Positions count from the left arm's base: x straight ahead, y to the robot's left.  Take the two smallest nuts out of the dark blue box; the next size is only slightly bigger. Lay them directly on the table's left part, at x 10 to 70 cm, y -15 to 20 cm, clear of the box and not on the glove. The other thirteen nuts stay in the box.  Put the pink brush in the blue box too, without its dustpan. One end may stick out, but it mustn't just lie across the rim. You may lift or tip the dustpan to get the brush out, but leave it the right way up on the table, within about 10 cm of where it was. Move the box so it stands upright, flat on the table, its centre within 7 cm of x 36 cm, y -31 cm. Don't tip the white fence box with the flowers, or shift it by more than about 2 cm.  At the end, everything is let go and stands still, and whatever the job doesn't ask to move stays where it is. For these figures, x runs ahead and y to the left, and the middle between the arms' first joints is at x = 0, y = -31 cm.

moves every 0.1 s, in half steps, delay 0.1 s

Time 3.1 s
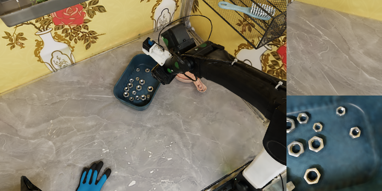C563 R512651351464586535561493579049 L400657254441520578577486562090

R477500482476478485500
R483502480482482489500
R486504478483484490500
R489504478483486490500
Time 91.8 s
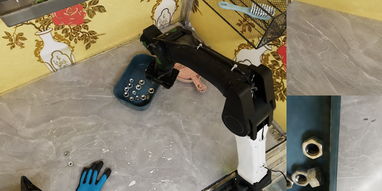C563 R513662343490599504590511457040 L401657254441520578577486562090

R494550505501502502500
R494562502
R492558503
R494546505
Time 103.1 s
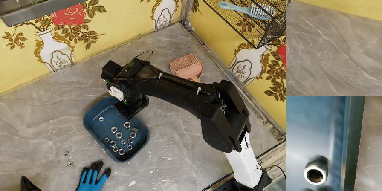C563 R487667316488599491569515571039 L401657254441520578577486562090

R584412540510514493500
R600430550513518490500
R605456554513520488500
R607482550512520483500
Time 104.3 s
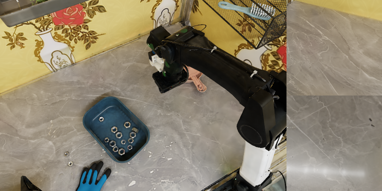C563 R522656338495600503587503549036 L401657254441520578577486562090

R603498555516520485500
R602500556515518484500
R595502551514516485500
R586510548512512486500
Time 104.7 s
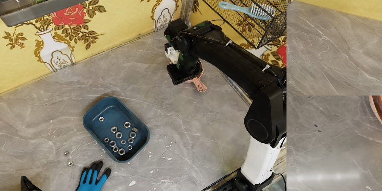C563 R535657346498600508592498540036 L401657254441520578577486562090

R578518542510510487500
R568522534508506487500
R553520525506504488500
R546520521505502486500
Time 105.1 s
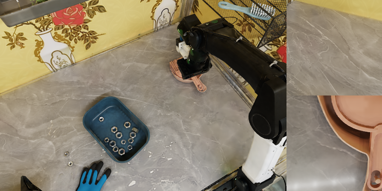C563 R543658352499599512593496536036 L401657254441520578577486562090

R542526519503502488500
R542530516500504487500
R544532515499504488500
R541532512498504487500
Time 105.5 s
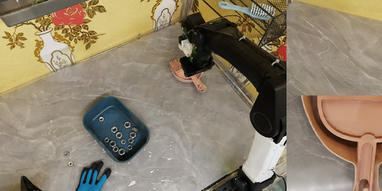C563 R545659355499599514593496536036 L401657254441520578577486562090

R539532509498504487500
R538530507498504487500
R539532509499504488500
R536528505499504488500
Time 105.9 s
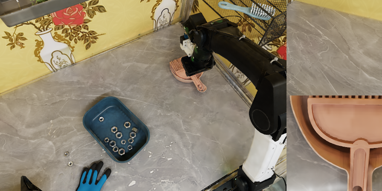C563 R546661356499599514593495536036 L401657254441520578577486562090

R534526502498504487500
R528522501496504488500
R527522500496504488500
R527518500498504487500
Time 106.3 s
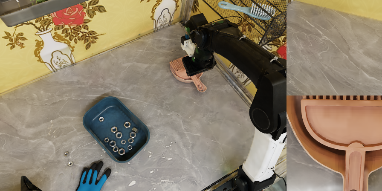C563 R547662357500599514593495536036 L401657254441520578577486562090

R527514500499504488500
R527514500499504488500
R527514500499504488500
R527514500499504488500
R527514500499504488500
R527514500499504488500
R524514499498504491500
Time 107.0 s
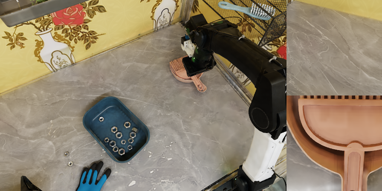C563 R548663357502599514593493535036 L401657254441520578577486562090

R518512497497502492500
R510508497
R503504498
R503504498
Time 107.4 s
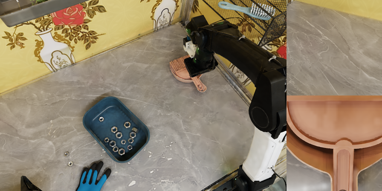C563 R550664357504599514593491535036 L401657254441520578577486562090

R503502498
R503502498
hold
R502502496
hold
R502502496
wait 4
R506520505
R510540513
R513554520
R513556525
R508536524
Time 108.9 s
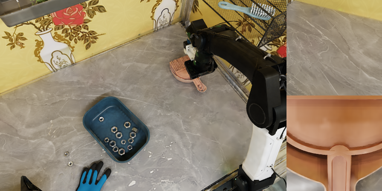C563 R553671358506599510593491534036 L401657254441520578577486562090

R502526523507498502495
R498522521507498502495
R498524517507498502500
R498528514
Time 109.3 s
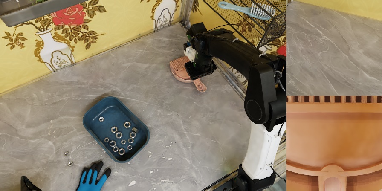C563 R553675360506599512593491535032 L401657254441520578577486562090

R498518511
R497514512
R497514510
R497518510
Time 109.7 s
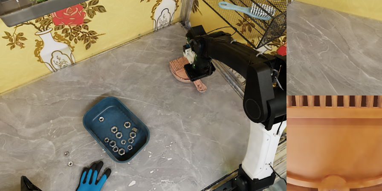C563 R553677360506599512593491535032 L401657254441520578577486562090

R496524511
R496528511
R494530509
R496530511
R496530511
R496530511
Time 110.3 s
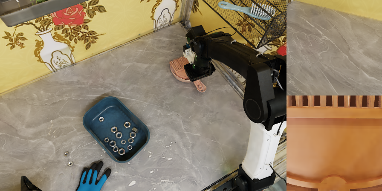C563 R553677360505599512593490535032 L401657254441520578577486562090

R494530509
R494530509
R496530511
R497530510
R497530510
R496512508
R495494506
R496476505
R495460504
R496452508
R494448515
R495464516
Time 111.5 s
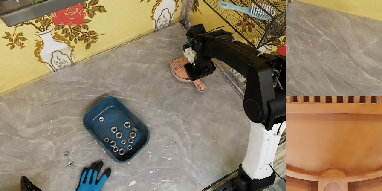C563 R553674361506599512593490535032 L401657254441520578577486562090

R497484512
R498496504
R496502505
R496508505
R498510504
R498516504
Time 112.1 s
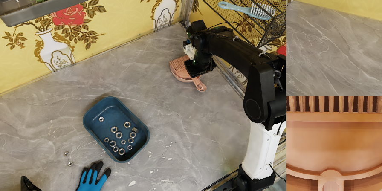C563 R553673362505599513593490535032 L401657254441520578577486562090

R498520504
R496516505
R496510508
R496504508
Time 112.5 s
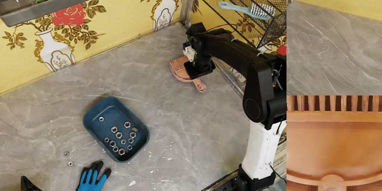C563 R553675361505599512593490535032 L401657254441520578577486562090

R498502507
R496500505
R496500505
R496500505
R496500505
R496500505
R496500505
R498500504
R498500504
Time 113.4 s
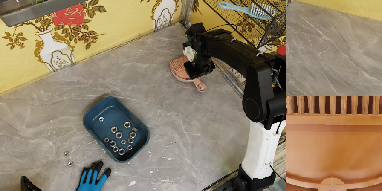C563 R553675362505599513593490535032 L401657254441520578577486562090

hold
hold
hold
R498506504
R496512505
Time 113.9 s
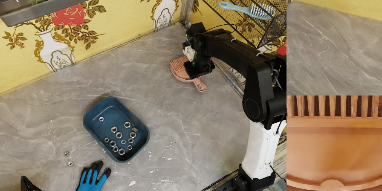C563 R552675362505599514593490535032 L401657254441520578577486562090

R498518504
R498522504
R498516501
R498514501
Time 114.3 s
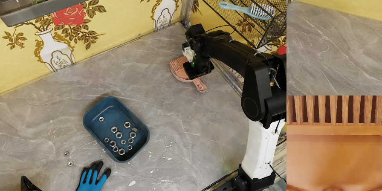C563 R552678363505599514593490535032 L401657254441520578577486562090

R500518497
R500516497
R501518494
R499520496
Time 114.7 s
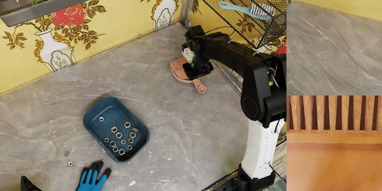C563 R552680363505599515593490535032 L401657254441520578577486562090

R499516496
R499512496
R500506497
R502504496
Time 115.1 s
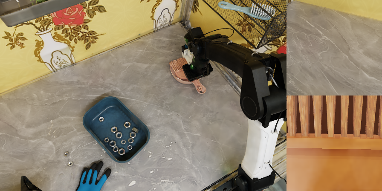C563 R552681363505599515593490535032 L401657254441520578577486562090

R499504496
R499504496
R499504496
R502504496
R499504496
R499504496
R499504496
R502504496
R502504496
R502504496
R499504496
R499504496
R499504496
R500502497
R500502497
hold
R499502496
R499502496
R500502497
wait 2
R498504497
R499506498
R499506498498500501468
R500504497498500501468
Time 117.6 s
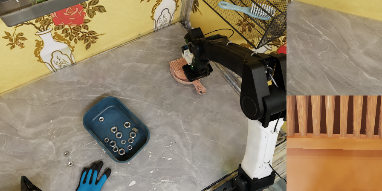C563 R552682363505599514593490535021 L401657254441520578577486562090

R499502498498500501480
R499502498498500501480
R499502498498500501480
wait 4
R500484497
R500464497
R500446497
R500430500
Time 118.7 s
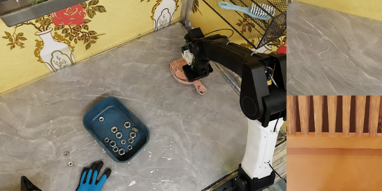C563 R553681362506599511593491535020 L401657254441520578577486562090

R499418506
R499408508508500501490
R496400505510500503490
R494396502510500503490
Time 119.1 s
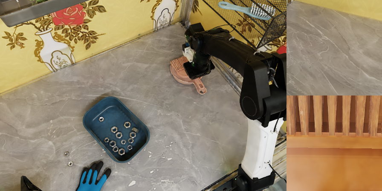C563 R553675361507599509593491535020 L401657254441520578577486562090

R479388488510500503490
R468384477512500503490
R453390460512500503490
R437398449511498504490
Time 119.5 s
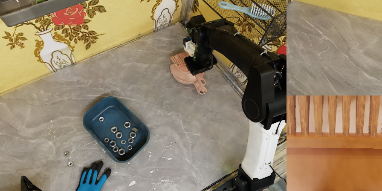C563 R550665359506599509593491536020 L401657254441520578577486562090

R433406447511496504490
R455424466511500504490
R454438465512498506490
R449446461510496507490
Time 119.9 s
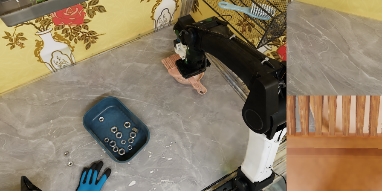C563 R541659351506600508592491539020 L401657254441520578577486562090

R433448450512490509490
R446454458510492507490
R447462455509492508490
R447464455509492508490
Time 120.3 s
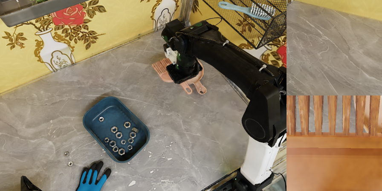C563 R532656344504600509589493545020 L401657254441520578577486562090

R435466446508490511490
R446464461510492510490
R443462460511492512490
R441462461511492512490
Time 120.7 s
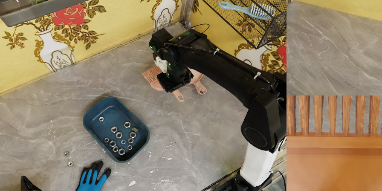C563 R523656336502600508586494551020 L401657254441520578577486562090

R431464451510488513490
R443464463510490513490
R443464460510492513490
R440464460511492514490
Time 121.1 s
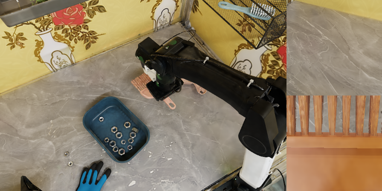C563 R515656328500600507582496557020 L401657254441520578577486562090

R430464452511490514490
R441464461511490514490
R441464461509492516490
R438464464509492516490
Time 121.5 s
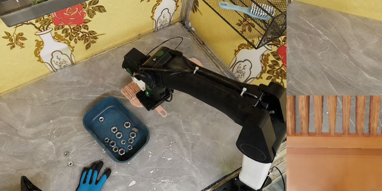C563 R506656320498600507578497563020 L401657254441520578577486562090

R427464455509490516490
R435464466509490516490
R432470466508492514490
R432482466505494514490
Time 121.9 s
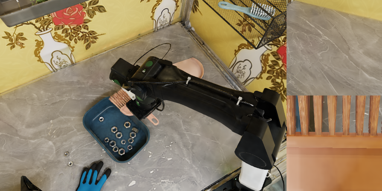C563 R498655313495600508573499568020 L401657254441520578577486562090

R425490459505492514490
R421498454504492512490
R426500460507496512490
R434500472507500512490
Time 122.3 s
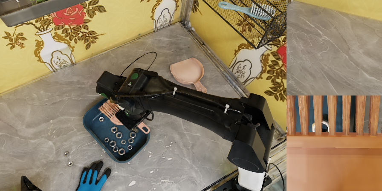C563 R489658305494600507569500572020 L401657254441520578577486562090

R452492486507502512490
R457490492507502512490
R459488495508502514490
R458490494507502512490
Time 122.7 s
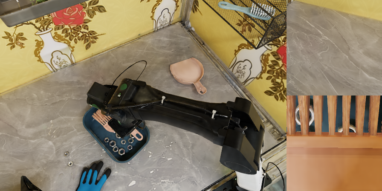C563 R485661302493600506569500572020 L401657254441520578577486562090

R460490493507502512490
R464490495507502510490
R469484498508502511490
R469482498508502511490
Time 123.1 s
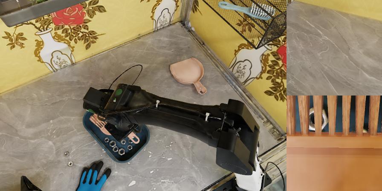C563 R483663300493600506570500572020 L401657254441520578577486562090

R469482498508502511490
R469486498508500511490
R470486500507500510490
R475482503507500510490
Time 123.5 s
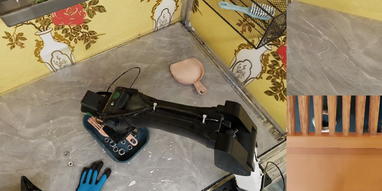C563 R481664299493600506569501572020 L401657254441520578577486562090

R476480505507502510490
R478476507508502511490
R479476506508502511490
R479476506507500510490
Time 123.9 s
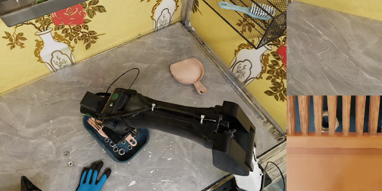C563 R481664299493600506570501572020 L401657254441520578577486562090

R479476506507500510490
R481476504507500510490
R481476504507500510490
R481476504507500510490
R481478504507500510490
R481476504507500510490
R482478506507500510490
R484478505506500508490
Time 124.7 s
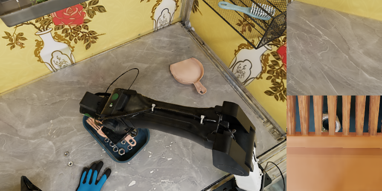C563 R480664299492599507570501572020 L401657254441520578577486562090

R485478506506500508490
R485478506506500508490
R486480505506500508490
R486480505508500507490
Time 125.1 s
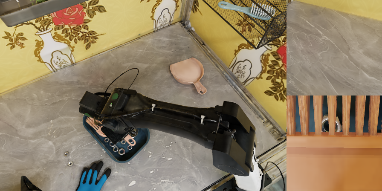C563 R480664299491599507570501572020 L401657254441520578577486562090

R488480504506500508490
R488480504506500508490
R488480504505500506490
R488480504505500506490
R488480504505500506490
R488480504505500506490
R490482503506500505490
R490482503506500505490
R492484503506502505490
R492484503504502505490
R492484503504502505490
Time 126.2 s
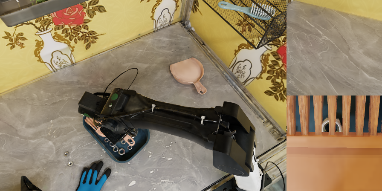C563 R479664299491599508570501572020 L401657254441520578577486562090

R492484503504500505490
R492484503504500505490
R494486505504500505490
R494486505504500505490
R494508505504500505490
R492528503504500505490
R495552504
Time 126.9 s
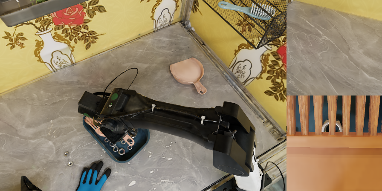C563 R478664299489599508570501572020 L401657254441520578577486562090

R497562502
R492550503
R489542506504500505490
R489536506504500505490
